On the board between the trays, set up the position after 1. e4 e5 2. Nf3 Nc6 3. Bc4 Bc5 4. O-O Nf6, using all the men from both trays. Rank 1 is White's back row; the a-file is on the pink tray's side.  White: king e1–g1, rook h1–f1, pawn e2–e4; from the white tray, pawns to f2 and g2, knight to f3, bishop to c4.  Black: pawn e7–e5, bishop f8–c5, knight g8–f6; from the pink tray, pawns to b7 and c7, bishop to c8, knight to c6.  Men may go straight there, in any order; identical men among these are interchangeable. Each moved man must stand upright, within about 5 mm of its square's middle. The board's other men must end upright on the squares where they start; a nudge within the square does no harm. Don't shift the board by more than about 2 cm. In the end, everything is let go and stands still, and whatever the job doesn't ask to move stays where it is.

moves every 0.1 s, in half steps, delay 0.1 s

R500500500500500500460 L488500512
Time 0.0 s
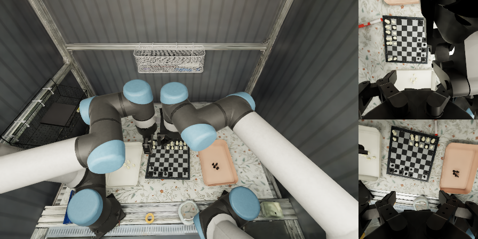C551 R495643331500600499598501519085 L468643335498600500502500400085

R500500500500500500460 L478500527
R500500500500500500460 L456498556
R500500500500500500460 L441498575
R488514498500500500467 L428488597500502500500
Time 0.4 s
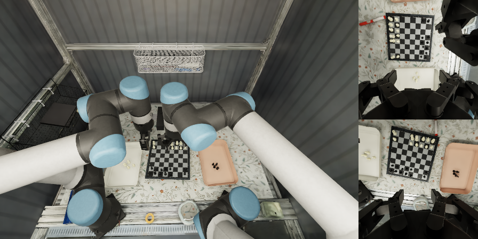C551 R495643331500600499598501519048 L464643341498600500502500400085

R478530497500500500480 L425480607500504500500
R454560494500506500493 L429464615500510500500
R441582492500514500500 L433454616500516500500
R425602488498544500500 L434440608500520500500
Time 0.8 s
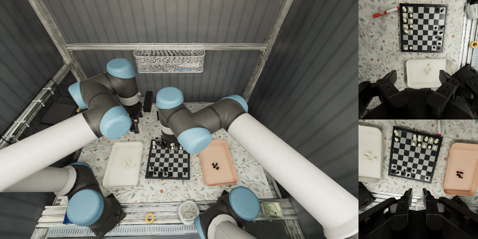C551 R489649331499600499599501517022 L451638360499600500499500400085

R423610487498570498500 L427432601498520500500
R423616485498588498500 L421426588498518500500
R425618486500588498500 L416424581498518498500
R433622487500588498500 L418428567500516498500
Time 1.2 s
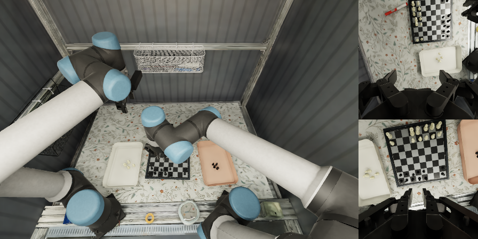C551 R475667330499600500597501476022 L438626378500600500487500401085

R439626487498590498500 L421432560500516500500
R457626490498584498500 L442452540498512500500
R469622490498578498500 L457464530498508500500
R489598492500546498500 L480486513
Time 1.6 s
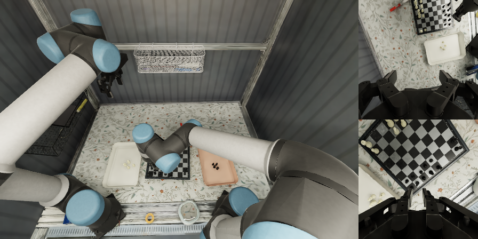C551 R465688329499600500570501429022 L426614388500600500478500403085

R497574494500520498500 L491494507
R505538495 L498504500
R505520495 L498504500
R505506495 L498504498
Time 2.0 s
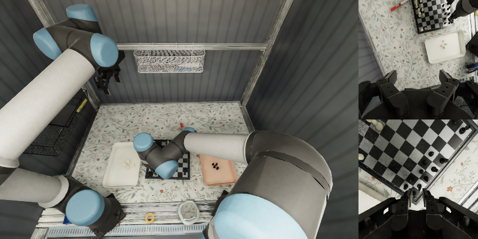C551 R463700329500600501559501419022 L424612389501600500477500403085

R505506495 L500504498
R505506495
R505506495
R505504497
R502502498
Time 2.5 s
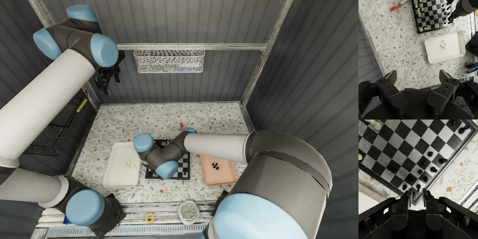C551 R463700328500600501559501420022 L424613389501600500477500403085

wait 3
R500514498498506500500
R500528498498510500500
R500538498500510500500
R500534500
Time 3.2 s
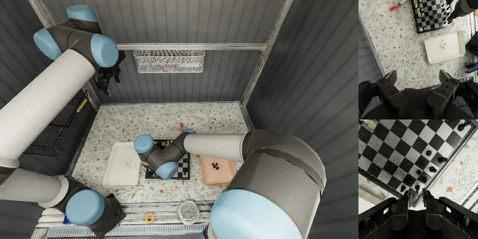C551 R464702328500600500557500418022 L424613389501600500477500403085

R500522500
R500514500
R500504500
hold
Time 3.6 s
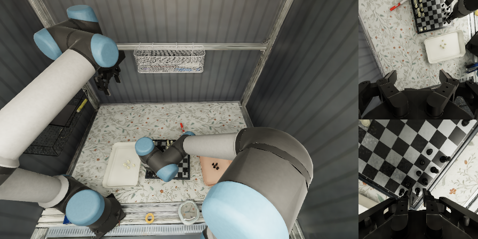C551 R464707328500600501555500417022 L424613389500600500477500403085

hold
hold
R500500500500500502478
R500500500500500502478
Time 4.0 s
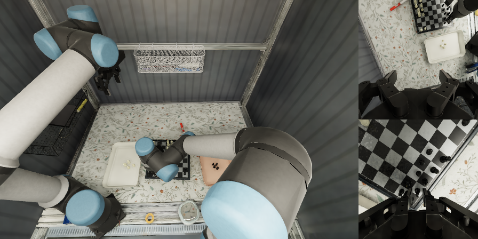C551 R464707328500600501555500417021 L424613389500600500477500403085

R500482500500498500480
R500464502500498500494
R509438519500488500494
R517424535500480502494
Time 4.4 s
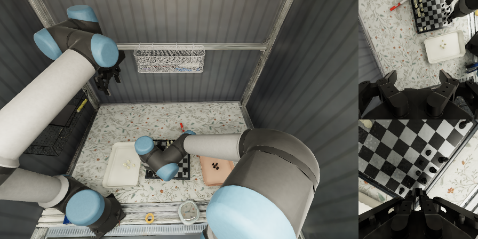C551 R464704328501600500557500418006 L424613389500600500477500403085

R534448563500472502494
R543484581500472502494
R535522566500478500494
R519534537500484500494
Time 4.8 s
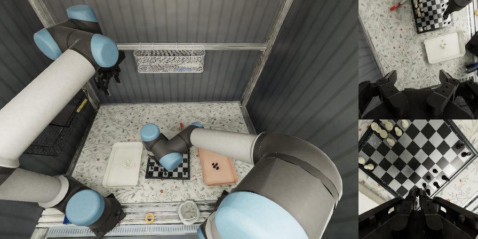C551 R470697338500600500569500427006 L424613389500600500477500403085

R505528509500492500494
R503514506
hold
hold
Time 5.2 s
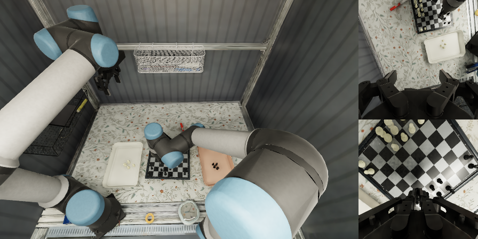C551 R472701341500600500573500431006 L424613389500600500477500403085

hold
R500514500
R500526500
R500534500
R500532500
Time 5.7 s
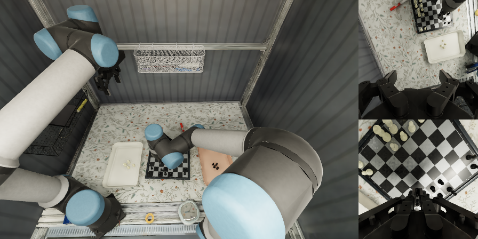C551 R472703341500600500573500431006 L424613389500600500477500403085

R500522500
R500514500
R500506500
hold
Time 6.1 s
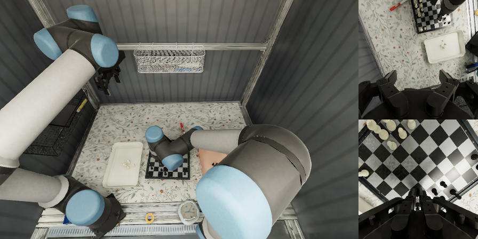C551 R471707341500600500573500431006 L424613389500600500477500403085

hold
hold
hold
R500500498500500500515
R500500500500500500515
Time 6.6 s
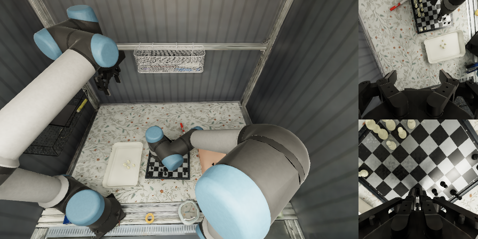C551 R472707341500600500573500431006 L424613389500600500477500403085

R500484500500500500515
R500468500500500500506
R498438486
R496422473
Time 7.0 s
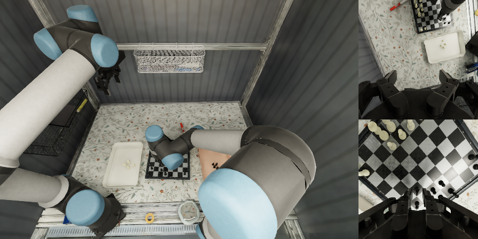C551 R472704341500600500573500431022 L424613389500600500477500403085

R492440442
R488470424
R491506432
R494518457
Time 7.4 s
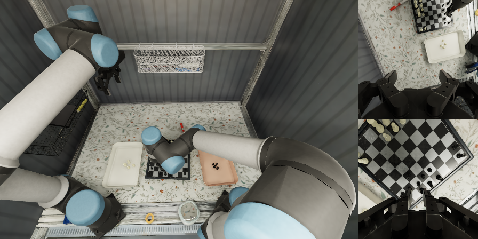C551 R471696331500600500572500431022 L424613389500600500477500403085

R496518483
R497506492
hold
hold
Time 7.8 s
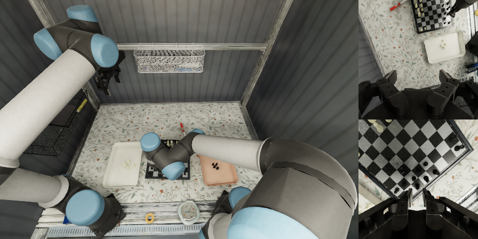C551 R471698327500600500572500431022 L424613389500600500477500403085

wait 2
R498518498
R498536500
R500548498
R500542500
R500530498
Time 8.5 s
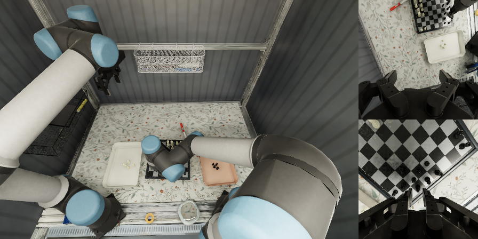C551 R470704327500600500573500431022 L424613389500600500477500403085

R500518500
R500508498
R502504498
hold
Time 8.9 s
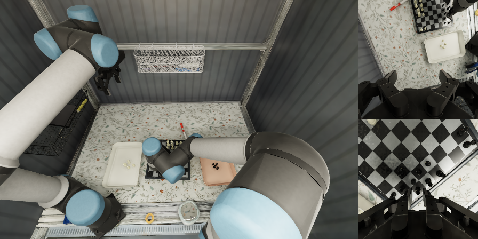C551 R470707327500600500573500431022 L424613389500600500477500403085

hold
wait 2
R500500500500500500478
R500500500500500500478
R500484500500500500480
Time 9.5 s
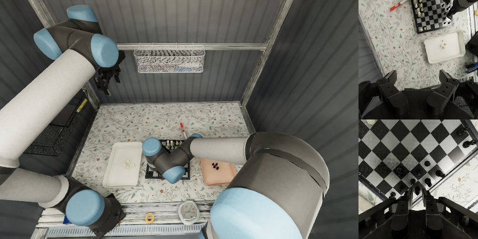C551 R470707327500600500573500431014 L424613389500600500477500403085

R500470500500500500492
R503438505500502500492
R507420511500502500492
R533424537502504500492
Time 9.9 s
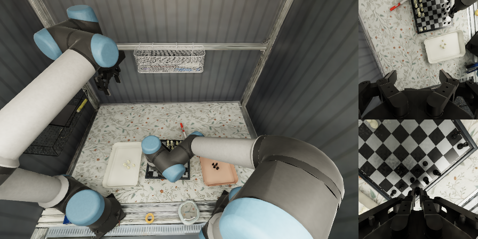C551 R471701327500600500572499431008 L424613389500600500477500403085

R556446558502506500492
R580476578502508500492
R582490580500510500492
R577518571500508500492
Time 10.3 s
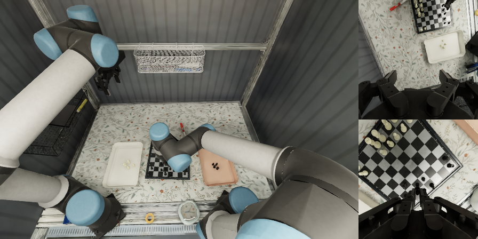C551 R481692337500600500570500428008 L424613389500600500477500403085

R566532562500508500492
R541544538
R523542521
R505526505
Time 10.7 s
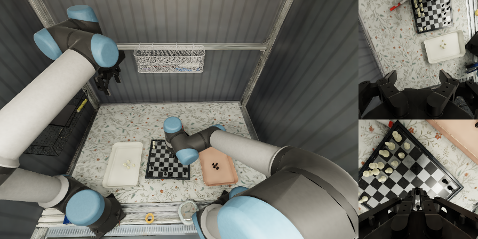C551 R491698346500600500567500425008 L424613389500600500477500403085

R504512503
hold
hold
R500512500500502500492
R500526502
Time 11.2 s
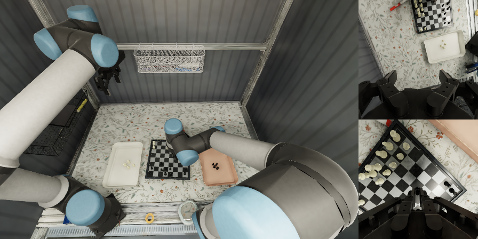C551 R492701347500600500567500425008 L424613389500600500477500403085

R500534500
R500532500
R500520500
R500512500
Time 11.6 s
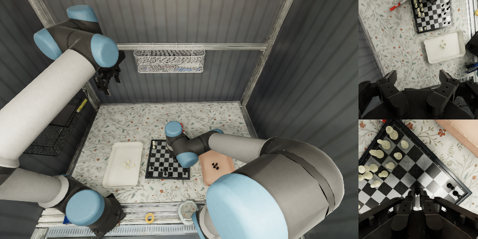C551 R492705347500600500566500425008 L424613389500600500477500403085

R500504500
hold
hold
hold
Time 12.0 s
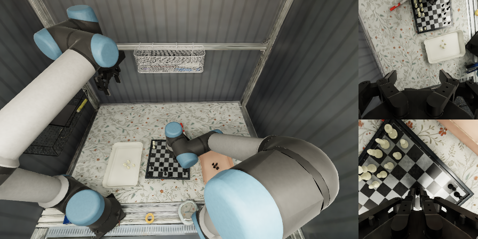C551 R492707347500600500566500425008 L424613389500600500477500403085

R500500500500500500514
R500500500500500500514
R500484500500500500514
R500470500500500500505
